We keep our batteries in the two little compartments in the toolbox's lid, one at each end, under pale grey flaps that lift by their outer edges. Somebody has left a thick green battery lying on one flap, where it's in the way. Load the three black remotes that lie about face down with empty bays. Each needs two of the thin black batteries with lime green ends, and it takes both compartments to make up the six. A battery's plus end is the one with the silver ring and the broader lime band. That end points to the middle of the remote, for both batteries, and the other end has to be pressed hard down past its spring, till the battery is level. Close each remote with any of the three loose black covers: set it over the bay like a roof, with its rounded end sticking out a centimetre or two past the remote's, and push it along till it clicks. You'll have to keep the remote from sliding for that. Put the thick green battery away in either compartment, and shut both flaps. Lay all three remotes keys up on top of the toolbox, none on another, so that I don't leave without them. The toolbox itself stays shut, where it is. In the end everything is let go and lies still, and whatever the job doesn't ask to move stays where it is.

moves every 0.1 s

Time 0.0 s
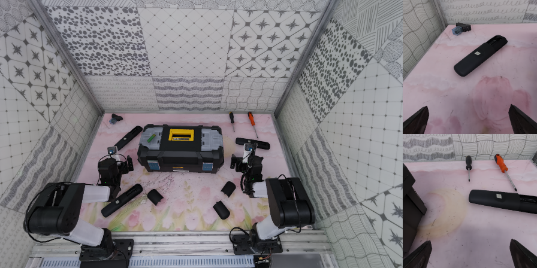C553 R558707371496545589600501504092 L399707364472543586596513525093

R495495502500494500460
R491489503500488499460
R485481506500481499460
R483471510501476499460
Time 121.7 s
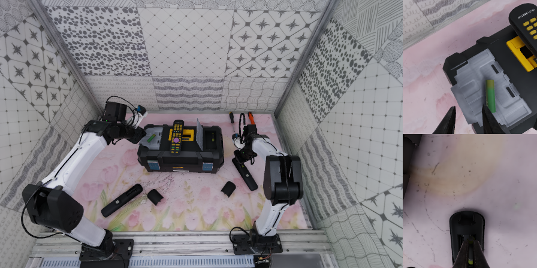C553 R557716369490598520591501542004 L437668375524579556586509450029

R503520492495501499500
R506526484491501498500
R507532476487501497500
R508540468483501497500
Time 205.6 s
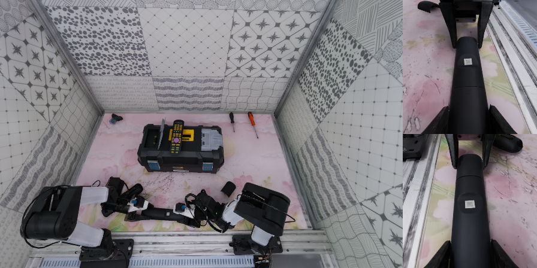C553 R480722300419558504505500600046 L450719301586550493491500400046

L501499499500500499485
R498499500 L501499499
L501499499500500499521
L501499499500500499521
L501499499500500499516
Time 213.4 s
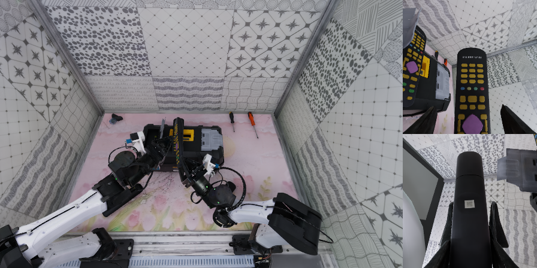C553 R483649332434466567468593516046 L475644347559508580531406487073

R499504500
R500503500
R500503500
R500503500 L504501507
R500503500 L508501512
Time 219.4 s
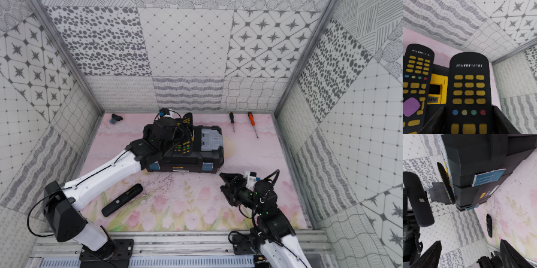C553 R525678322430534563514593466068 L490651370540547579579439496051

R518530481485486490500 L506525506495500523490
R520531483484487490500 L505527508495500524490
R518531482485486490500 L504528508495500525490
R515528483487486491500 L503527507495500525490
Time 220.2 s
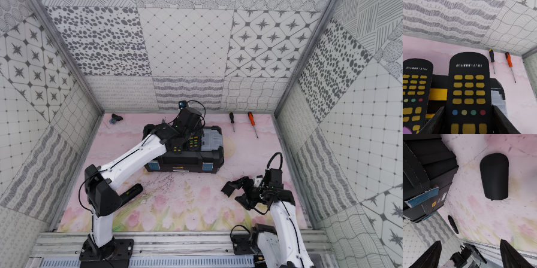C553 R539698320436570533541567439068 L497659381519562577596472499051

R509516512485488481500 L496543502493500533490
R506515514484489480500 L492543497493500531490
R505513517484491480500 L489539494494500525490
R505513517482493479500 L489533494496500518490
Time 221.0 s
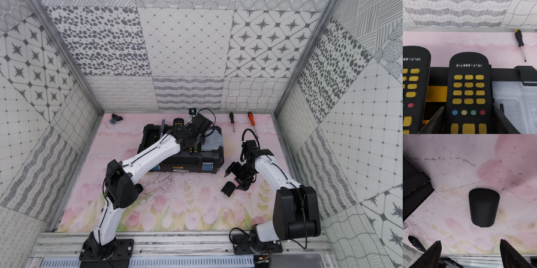C553 R540706333463593499572528437068 L496675382502570572600497500051

R506513496485498487500 L494505497501500505490
R504513497485497488500 L494506497500500506490
R504512497487498490500 L493505496500500506490
R504510494489499491500 L492505495499500506490
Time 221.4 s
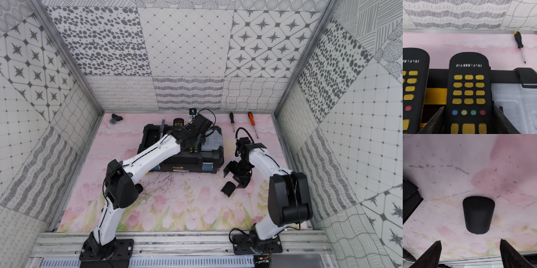C553 R540710334472595489577515437068 L496675383501569573600498500051

R503509493489499492500 L493505495499500505490
R502510492489499492500 L493504495498500505490
R503511492489499492500 L494504495498500504490
R503509492490500493500 L495504495498500504490
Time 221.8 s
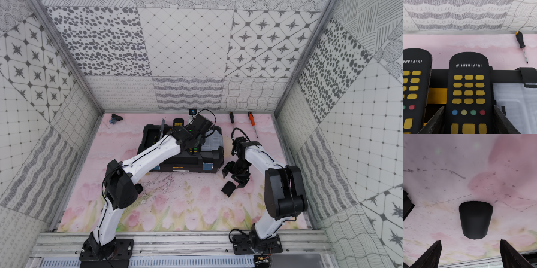C553 R541712334478596483579507439068 L495675383500568573600500500051

R503505492492500495500 L496504495498500503490
R502503492493501497500 L497505496497500502490
R502502492494501497500 L498504497
R501501492494501497500 L499504498
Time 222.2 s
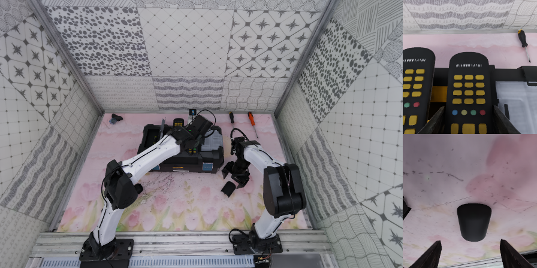C553 R541713334480596482579505439068 L495675382499568573600501501051

R501501492494501498500 L500503499
R501501493495500498500 L500503499
R501501494496500499500 L500503499
R500501497 L501503499
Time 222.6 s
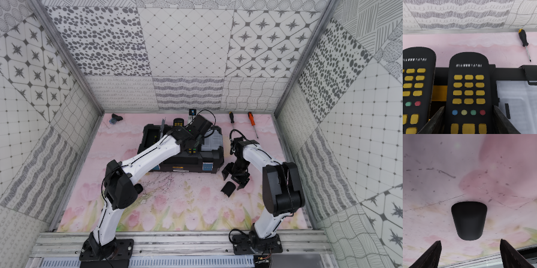C553 R541713333482596478579500438068 L494675382498569573600502501051

L501503500
L502503500
L502503500
L503503500
L503503500
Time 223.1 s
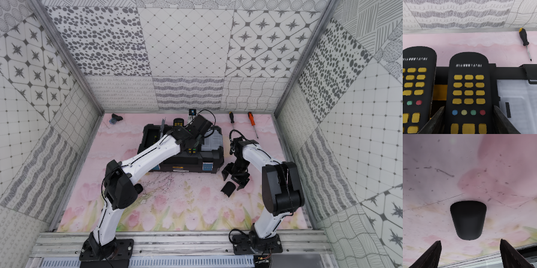C553 R541713332482596477579500438068 L494675382498569572600502501051

R500510501 L503503500500501499514
R500520502502499500500 L502503501500501499510
R500526502 L502503501500500500508
R501528500 L503498503
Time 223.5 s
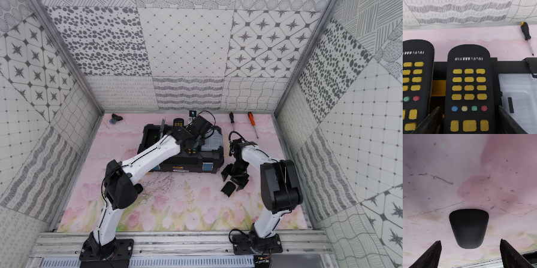C553 R541718332482596477579499438068 L494677380498572570600503499061

R501523501 L503496504503499499500
R500518502 L502496505503499498500
R500512502 L501482505503499498500
R501508500 L500468505503499499500
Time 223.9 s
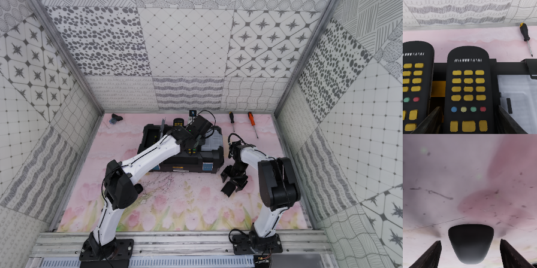C553 R541722333482596478579500438068 L494675381499571571600502499061

R501506498 L498459493500500498500
R501505497 L494461479495501498500
R501505496 L491474471491502500500
R501505496 L490482461490502500500
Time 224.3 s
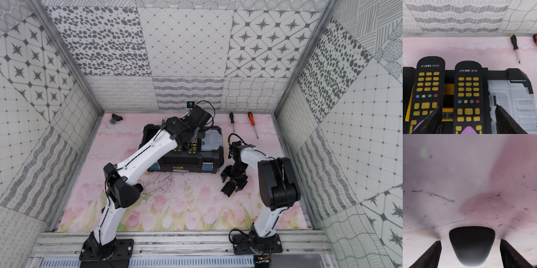C553 R541723333482596478579501438068 L494662378502571571600498499061

R501504497 L488486455490502500500
R501502499 L485487449490502500500
L486481461494501498500
L483476462497501496500
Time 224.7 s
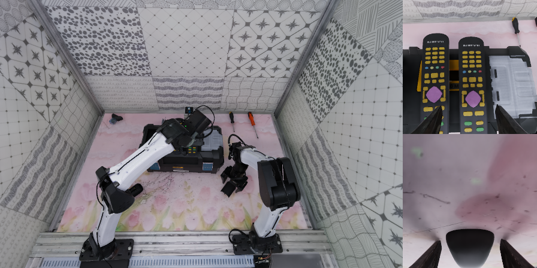C553 R541723333482596478579501438068 L492661367502577564600499498061

L480480461497500496500
L477484454497501497500
L485483466499501496500
R500500500500501500461 L479484471498500495460
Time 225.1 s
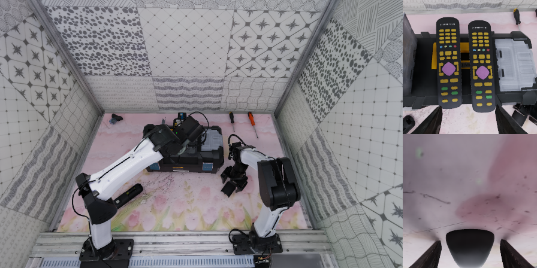C553 R541723333482596478579501439060 L486658355503579561600498497052

R500500500500501500461 L471486476497499495460
R500500500500501500479 L462490473496499496474
R500500500500501500480 L471488479498500496494
R500500500500501500480 L467489486498500496500
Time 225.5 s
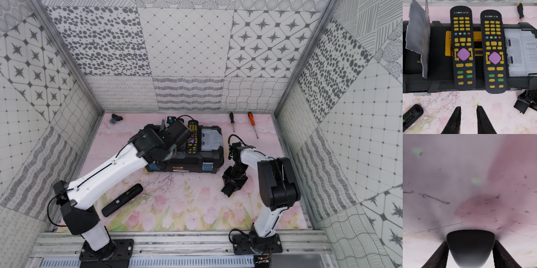C553 R541723333482596478579501439050 L478656348505581558600496497016

R500500500500501500480 L463493491496500496500
L455498491495501497500
L467494492497502497500
L469494495497504497500
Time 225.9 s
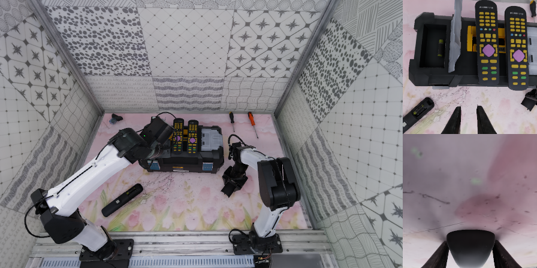C553 R541723333482596478579501439050 L465656347505584555600493501016

L468496500496505497500
L461502502494505498500
L470499501496505498500
L477499506494507497500
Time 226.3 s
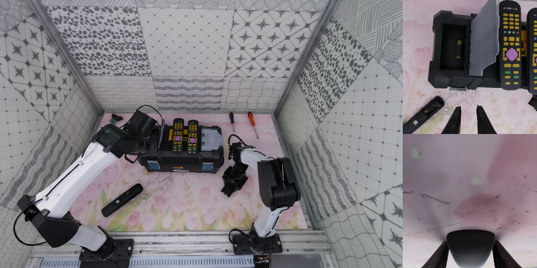C553 R541723333482596478579501438050 L453657350506586550600491503016

L480501513492508497500
L476503521490507497500
L484503516492506498500
L495507517490508498500
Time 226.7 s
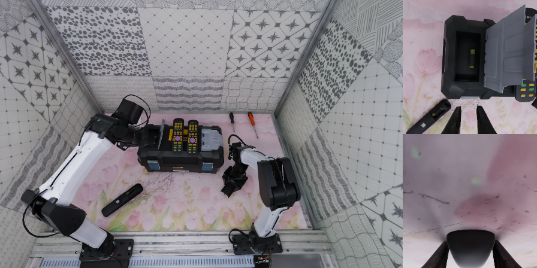C553 R541723333482596478579501438050 L444659358508590543599489503016

L502508521489509497500
L502509532488508496500
L498509521490506497500
L501514514489506498500
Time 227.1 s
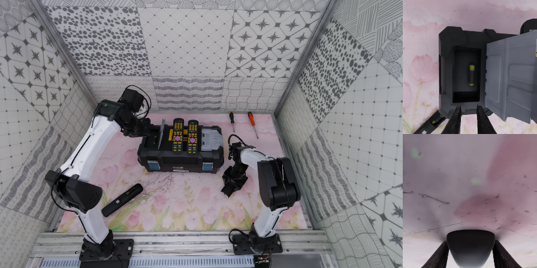C553 R541723333482596478579501438050 L444663369512593534599487501016

L504516508490506497500
L506517513491505497500
L506519511491505497500
L502513506493504498500
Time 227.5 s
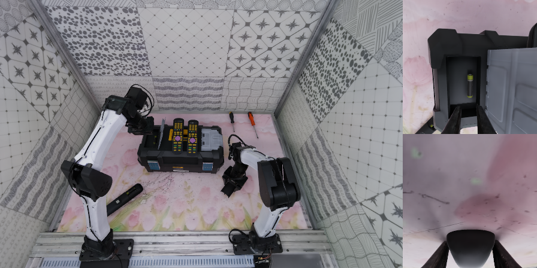C553 R541723333482596478579501438050 L446669375515595526599485499016

L503509501495503498500
L504507497496503498500
L505508498497503498500
L505510499497503499500
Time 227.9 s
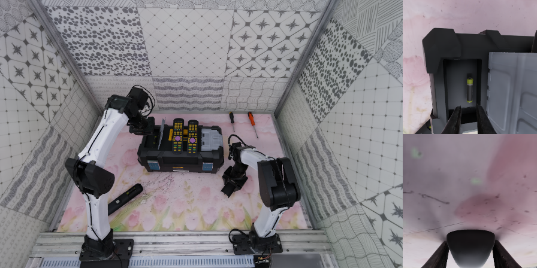C553 R541723333482596478579501438050 L446671375516596523599484499016

L505511499497503499500
L505513500497503499500
L505513500497503499500
L505513500497503499500
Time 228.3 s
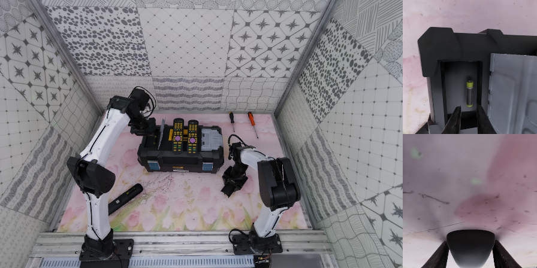C553 R541723333482596478579501438050 L447673376516596522599484499016

L504510499498503499500
L503507499498502499500
L503504498499502499500
L503502498
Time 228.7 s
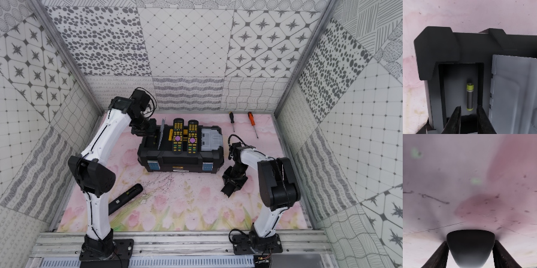C553 R541723333482596478579501438050 L447675376516596521599484499016

L503502498
L502502498
L502501498
L501500498
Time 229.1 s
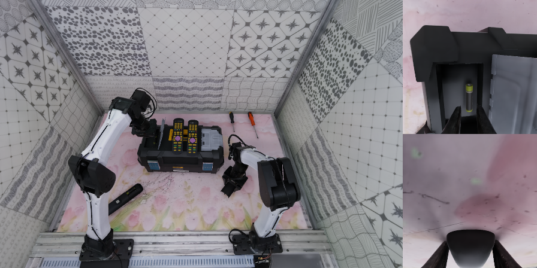C553 R541723333482596478579501438050 L447676376517596520599483498016

hold
hold
hold
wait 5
R500491500 L502505500
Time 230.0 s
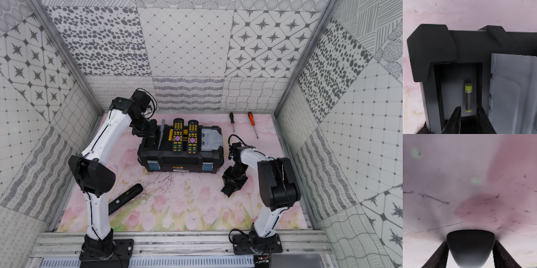C553 R541723333482596478579501438050 L448676376517597520599483498016

R500483500 L505512500500501499500
R497470495500505501490 L503515500
R493458491501511502490 L502511503503500499500
R485463482502518502490 L501502505505500498500
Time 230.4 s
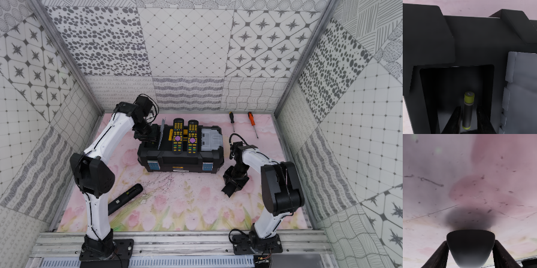C553 R541717331481596481575502434050 L448684375517597516599483498016

R477476472501522503490 L499499505505499499500
R468489466498525502490 L499499505504499499500
R462495470497527502490 L500499505503500500500
R470495488500522501490 L501499504
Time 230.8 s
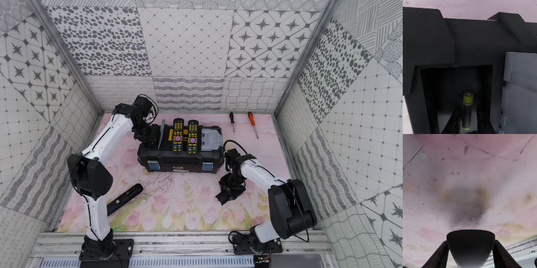C553 R533714319478596484561501421050 L448683375518597519598482497016

R469497494501523501490 L501499504
R469500497501524501490 L500500503
R472500496500520501490 L499500502
R479505500501518501490 L499500502
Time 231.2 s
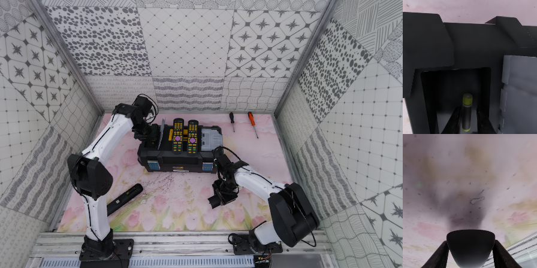C553 R525716316476596488545500411050 L448683376518596520598482497016

R486508504501516501490
R489511504501513501490
R490510504501511501490
R492506505502507500490
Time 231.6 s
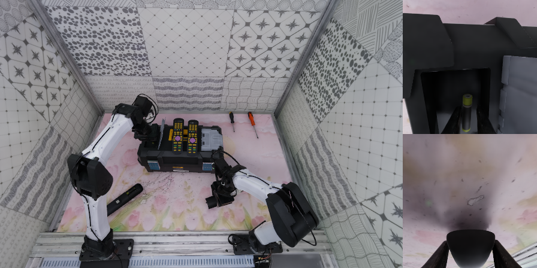C553 R522719315475596491534500406050 L448683376518596520598482497016

R494506505501504500490 L500500500500500500484
R495506505 L500500500500500500484
R497508504 L500500500500500500491
R498507503 L500500500500500500491
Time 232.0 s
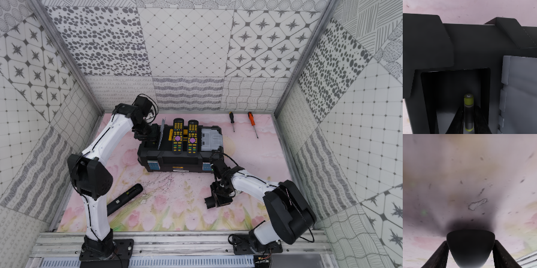C553 R521722316474596491531500405050 L448683376518596520598482497010

R498506503 L500500500500500500491
R498506504
R498504503
R498502503
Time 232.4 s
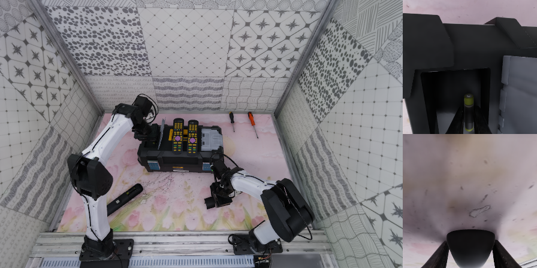C553 R521723316474596492531500405050 L448683376518596520598482497010

R499501503
R499501502
hold
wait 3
R500500501500501500514 L499492500
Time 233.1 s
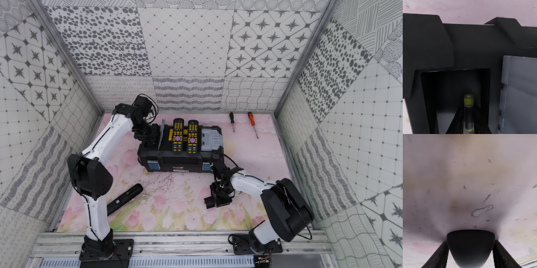C553 R521723316474596492531501405051 L448683376518596520598482497010

R500500501500501500514 L499484500
R500500501500501500511 L498476500
L498476499
L493481493496493501491
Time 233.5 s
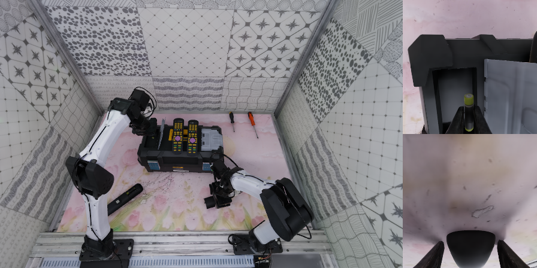C553 R521724316474596492531500405062 L448673378520595525598481496010

L489486488494487501491
R499485500 L478490482494479501491
R499471500501499500500 L469491480495474501491
R499461490507495500500 L460490476498472501491
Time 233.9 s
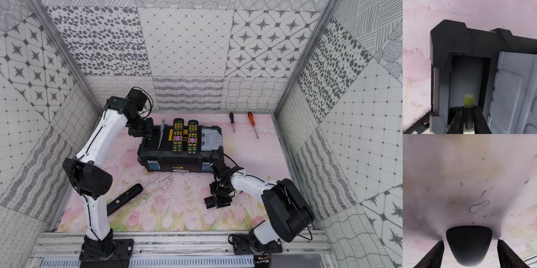C553 R521721316474596492531500405062 L443672373514597522598483513010

R498456480513490501500 L456486476501471501491
R501467476511490500500 L466486482503477500491
R506485481508482498500 L468492486504477500491
R509499489507473496500 L467500486503477500491
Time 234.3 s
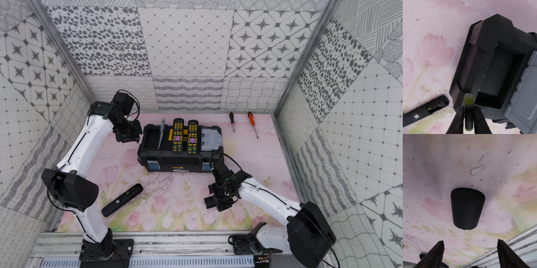C553 R520710312471596501542514410062 L432670366508597525593484534010

R506503493506472496500 L470503487502480500491
R503501495510459498500 L468504487502478500491
R502500496514448499500 L468508487503477501491
R502499496512453499500 L474508488502480501491
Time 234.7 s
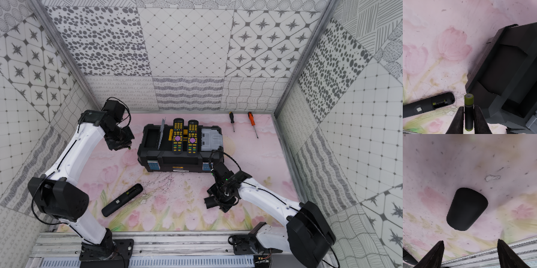C553 R521711311473596500571520432062 L422674360502597524584486552010

R502499496514448499500 L475514490502479501491
R501499497516441499500 L476519492502478501491
R501499497515446499500 L478520491501480501491
R500499497515445500500 L480523493500480502491
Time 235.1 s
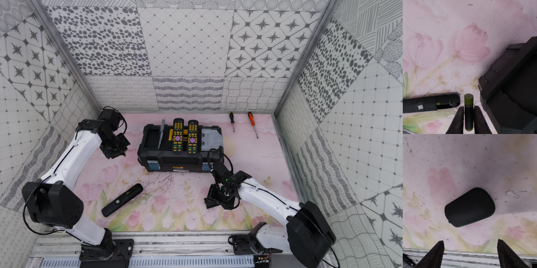C553 R521711311474596499594525477062 L416682356496598521574489566010

R500498497515444500500 L483526495501480502491
R500498498515444500500 L484529494500480502491
R500498498516440500500 L480531491499478502491
R499498498517435500500 L478529491500476502491
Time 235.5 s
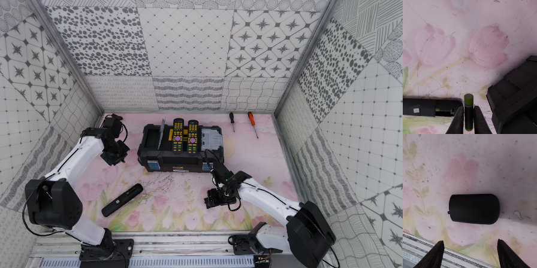C553 R521711311475597499592525530062 L411693352491598516562493578010

R499497498515443501500 L480524492501479502491
R499497498516440501500 L478522489500477502491
R498497498517436501500 L475521486500475503491
R498497498514447501500 L478515488501479502491
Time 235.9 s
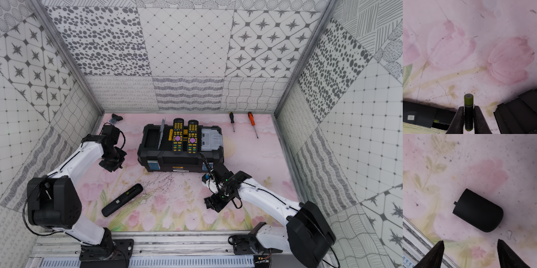C553 R522711312476597499562516577062 L405702349487598512545496589010

R498497498513450501500 L475514483500478502491
R498497498513451501500 L472512481500476502491
R498497498510462501500 L477508484500481502491
R498498500507471509507 L476511481499479503491
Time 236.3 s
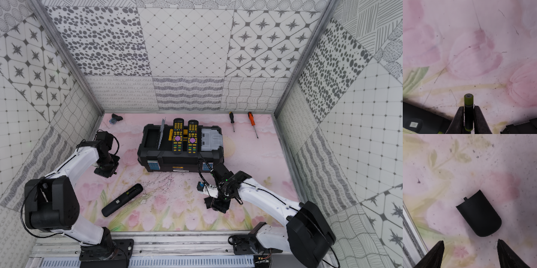C553 R522712312477597499526507596064 L398707344484598507527497596010

R497499502505477516507 L476513480499477503491
R495499503503479522500 L474519477498473502491
R489495503504480525500 L474520478498473502491
R485492502504482523500 L482515485499479502491
